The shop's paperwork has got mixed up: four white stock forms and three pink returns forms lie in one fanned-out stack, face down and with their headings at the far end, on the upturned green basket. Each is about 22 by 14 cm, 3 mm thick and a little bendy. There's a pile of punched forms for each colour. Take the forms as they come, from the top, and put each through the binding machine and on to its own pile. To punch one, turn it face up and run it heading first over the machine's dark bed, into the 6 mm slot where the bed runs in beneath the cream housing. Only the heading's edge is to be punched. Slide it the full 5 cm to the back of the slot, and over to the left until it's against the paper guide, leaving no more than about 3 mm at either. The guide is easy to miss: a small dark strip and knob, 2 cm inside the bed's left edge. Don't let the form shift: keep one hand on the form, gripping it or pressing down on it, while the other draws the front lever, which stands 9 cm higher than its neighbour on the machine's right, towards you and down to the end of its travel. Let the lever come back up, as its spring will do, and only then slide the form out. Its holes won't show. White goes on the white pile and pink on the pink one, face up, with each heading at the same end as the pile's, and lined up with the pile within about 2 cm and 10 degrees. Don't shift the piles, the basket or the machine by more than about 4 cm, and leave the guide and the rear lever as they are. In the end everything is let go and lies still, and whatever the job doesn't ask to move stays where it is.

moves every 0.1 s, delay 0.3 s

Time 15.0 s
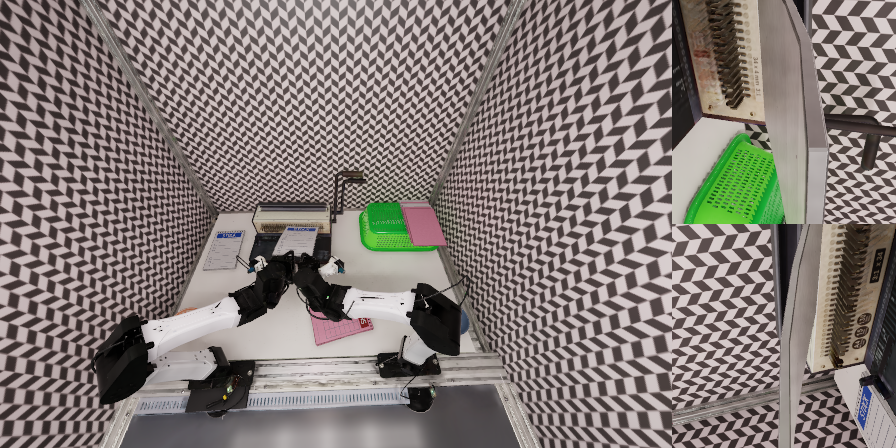C549 R465661357468523592501597476029 L454661363515525596501403525003

R502502501 L502500498
R502502501 L501500498
R503500500 L495502497497500500499
R505499499 L490505496494500500499
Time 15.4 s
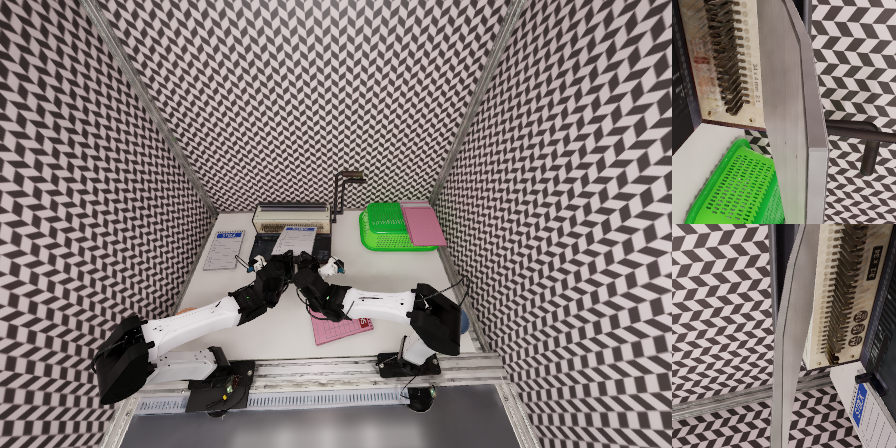C549 R465661357468524592502597475030 L454661363515525596501403525003

R516497497501500500500 L476516496490500500499
R527493495501500499500 L465523495487501498499
R546484501505497491500 L453539497487501498499
R558476509508494484500 L450554497488502499499
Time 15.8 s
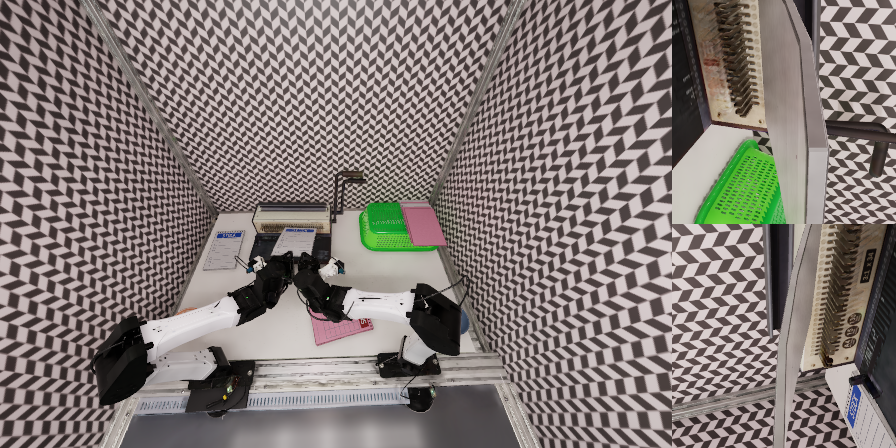C549 R466663357468525591503597475030 L453662363515528595502404528003

R570473523512490470525 L458563498490504500499
R572473530515485459525 L468558501494506500499
R568475534516481449513 L480545504500507498499
R562479533517477443500 L487537507503507497499
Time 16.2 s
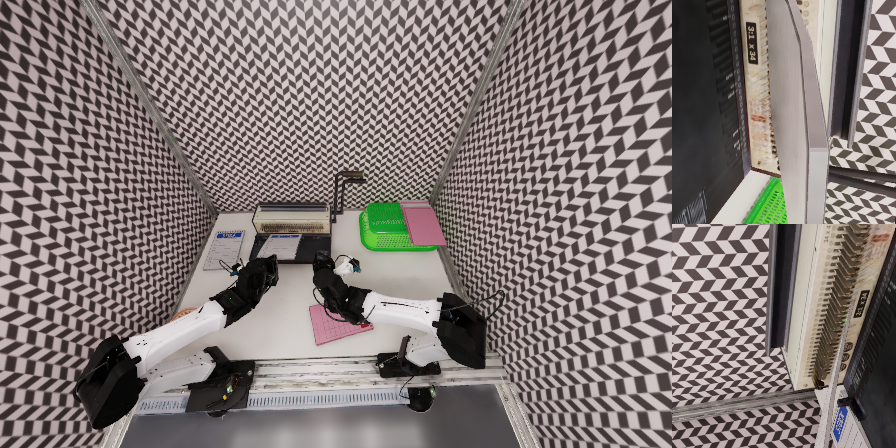C549 R481659358469524592512597479036 L436672363510538592500408538003

R542481533517473438500 L494528507505507497499
R525476535519470437500 L497519508507506497499
R501466540523467436500 L500509506507505497499
R486464544525466434500 L501503504507504497499
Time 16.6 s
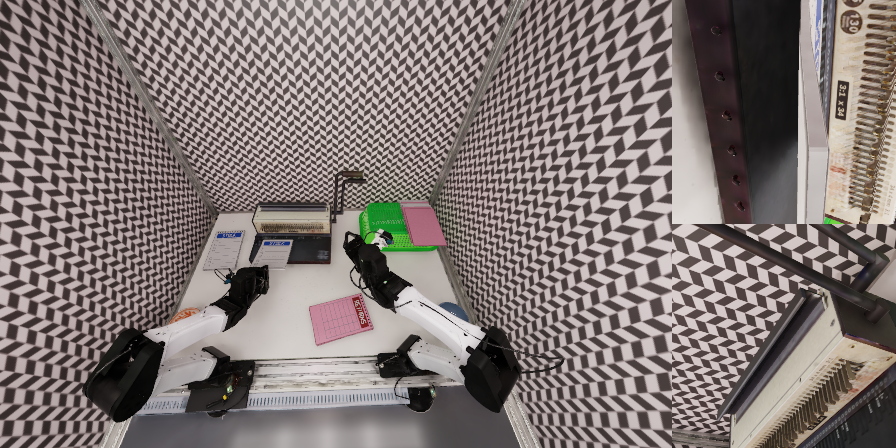C549 R513652373474526593562579495054 L425692364511545589501411545003

R478465547527467432500 L501499501505503497499
R479464548529468432500 L501499499503502498499
R484464549531470432500 L500501497
R488465551532471432500 L500504496
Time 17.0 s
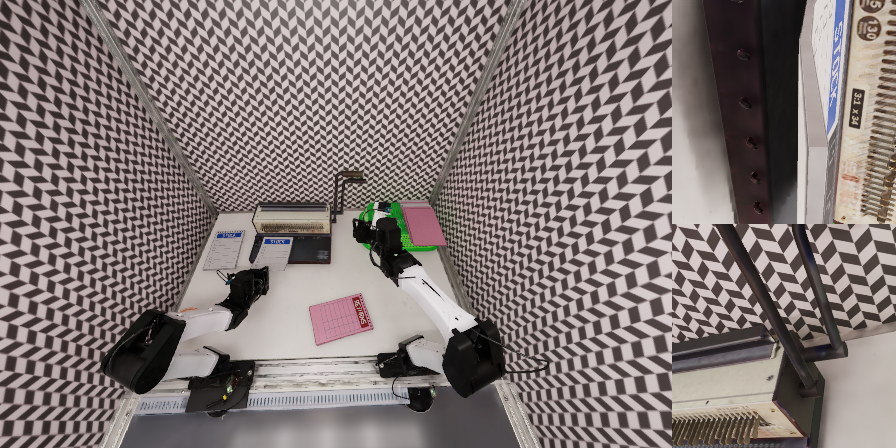C549 R513644389465529589593525528054 L424694367514540591501408540003

R490470554533471432500 L500505495
R491476557533471432500 L500505495
R494483555531473436500 L500505496
R495488551529474440500 L500503497
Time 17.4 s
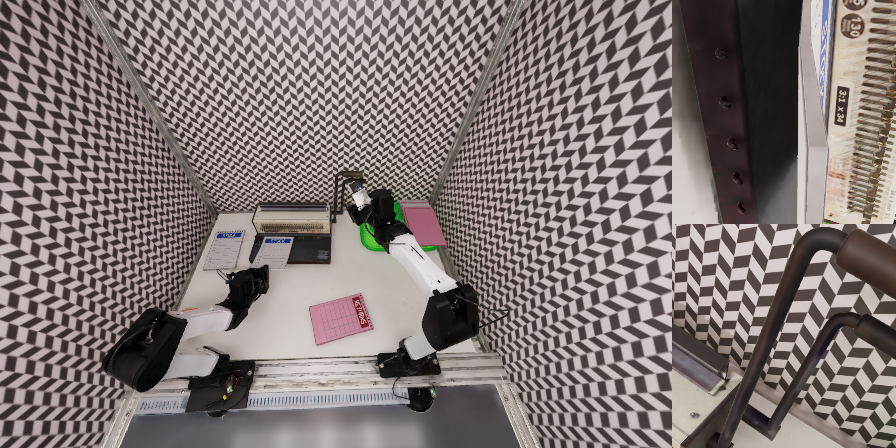C549 R509636405460530587579463549054 L424693367514538591500408538003

R497491536522479453500
R498492524517483465500
R499494510510489479500
R500493504506493489500
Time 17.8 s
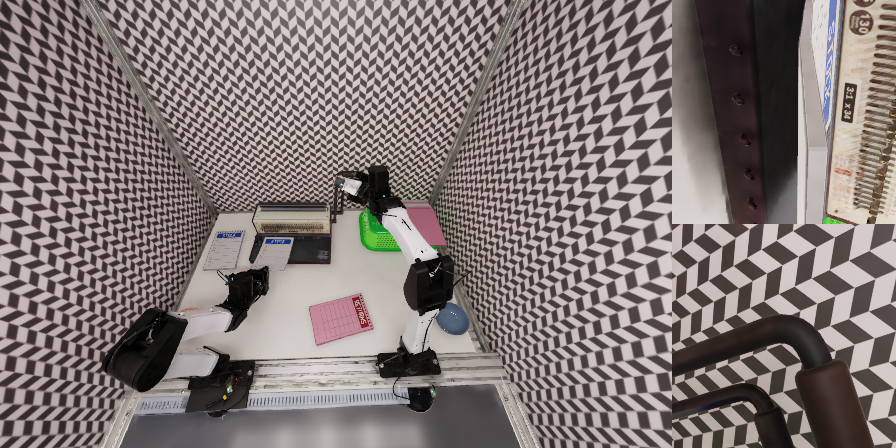C549 R507631426457531584520412543054 L424695366515539591500408539003

R501494501504496495500
R501494502502497498500
R502493502
R502493503
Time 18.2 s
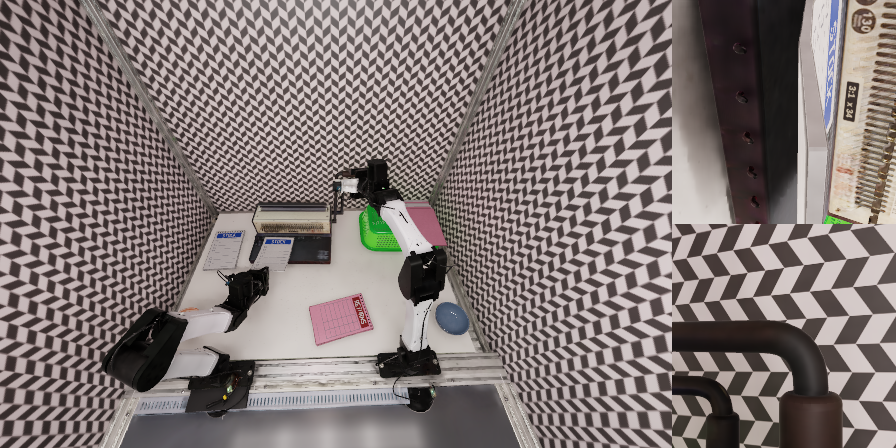C549 R506631428455534583500407538054 L424695366515539591500408539003

R502494502
R501497502
hold
hold
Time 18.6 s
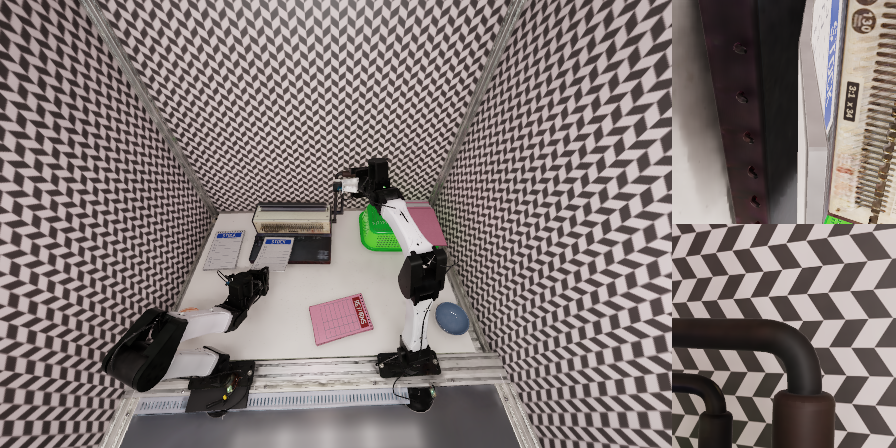C549 R507630429454533583498407536054 L424695366515539591500408539003

hold
hold
hold
hold
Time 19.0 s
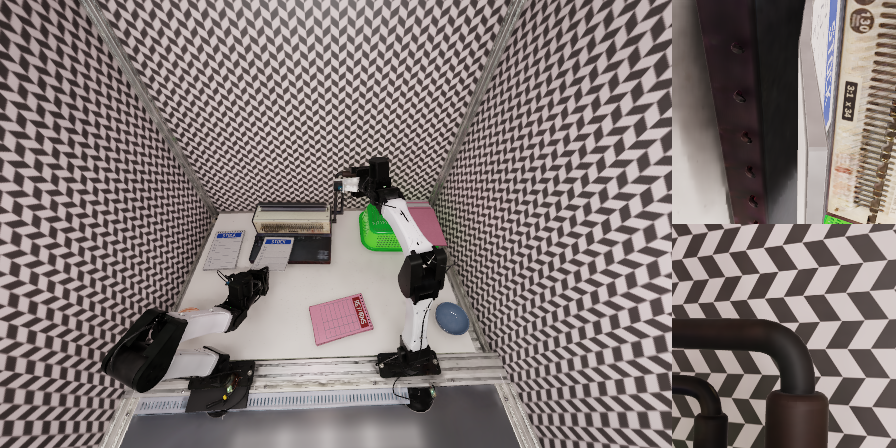C549 R506630429454533582498407536054 L424695366515539591500408539003

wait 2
R500500502 L498501501
R500501504 L497502502
R500504511 L494504505500499500499
R501508516 L491506508500498501499
R501511522 L488509511
R500513524 L486509513500497501499
R500511521 L488506517
R499509516 L492503520502499501499
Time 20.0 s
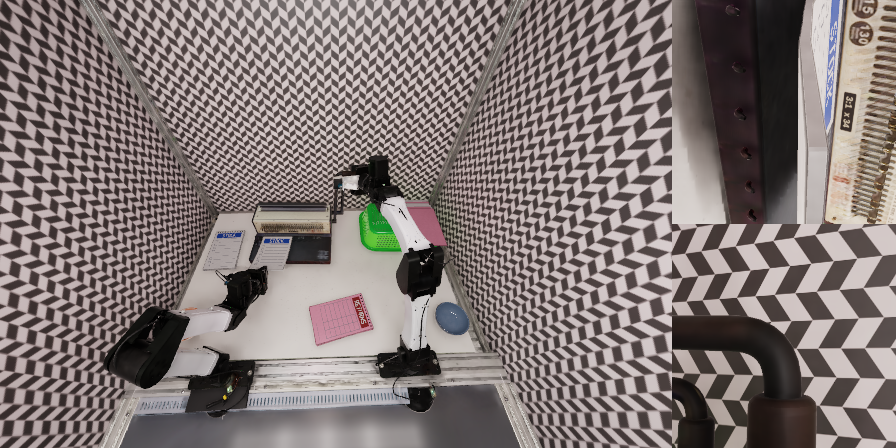C549 R507630433454532583499406535054 L422696367514539591499408539003

R499506508 L495500526
R499502504 L495497529502498501499
L495498529
L495500527
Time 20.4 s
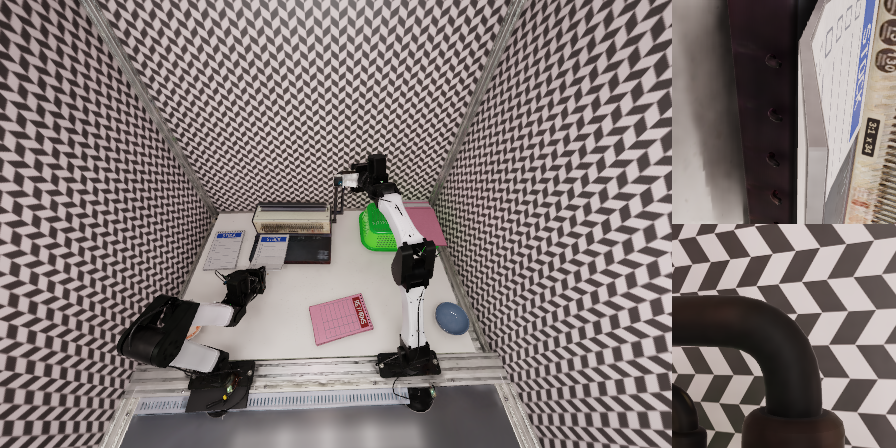C549 R507634440454533583499407536054 L419700370513541590499409542003

R499503500 L496504523499498502499
R499503500 L495505520
R499504500500500500467 L495504518
R499503500500500500467 L495508516498498502499
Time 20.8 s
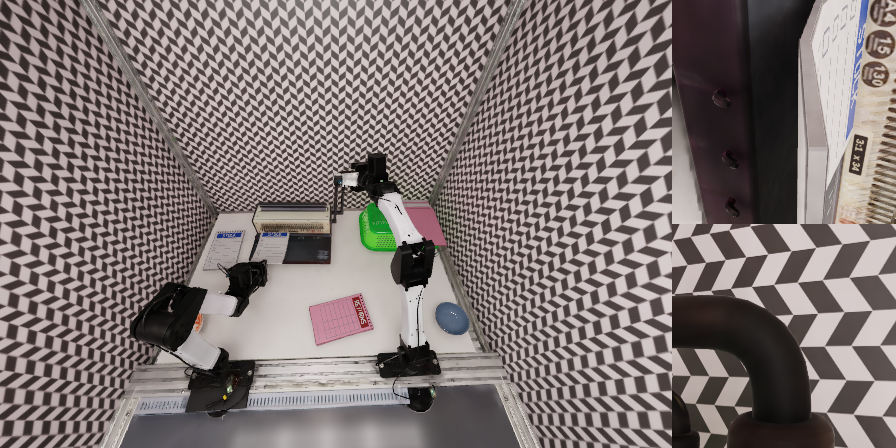C549 R507633441454532583499407536054 L419700378514540591499409541003

R500503500500500500482 L496508512498498502499
L496506510
L495505507
L495505506
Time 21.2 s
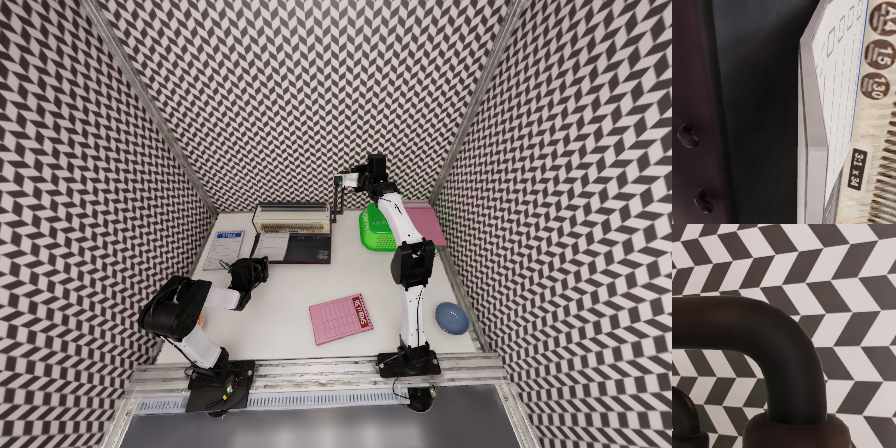C549 R507634440454533582500407537025 L419701382514540590499409541003

L495505506
L495504506
L495504506
L495503504
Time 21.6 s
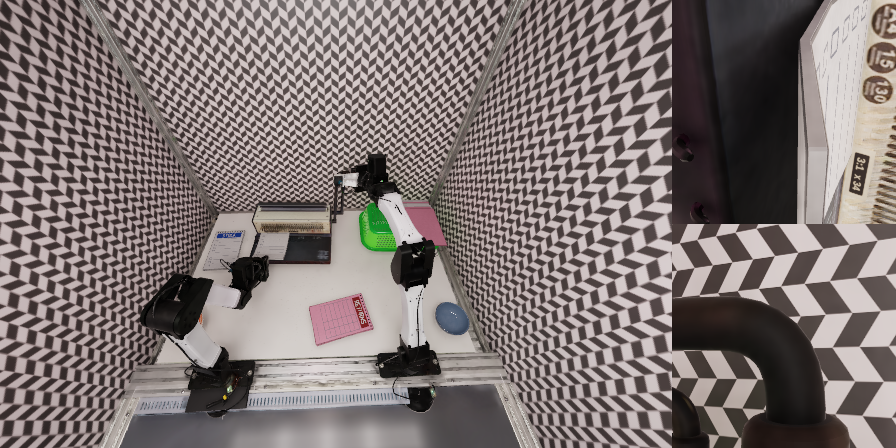C549 R507634441453533582500407537024 L419701383513541590499409541003

L496501504
L496498504
L496497504
L496496504
